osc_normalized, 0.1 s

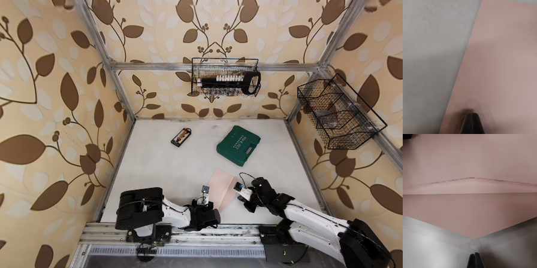R 160 -132 26, 30 54 -79, 87 -49 0, 0. L 158 47 16, 75 -20 -63, -26 -97 1, 0. Camera -125 61 893, 63 1 -77, 1 -100 0

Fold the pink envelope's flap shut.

[0.003, 0.003, -0.001, 0.000, 0.000, 0.000, 1.00, 0.001, -0.002, 0.000, 0.000, 0.000, 0.000, 1.00]
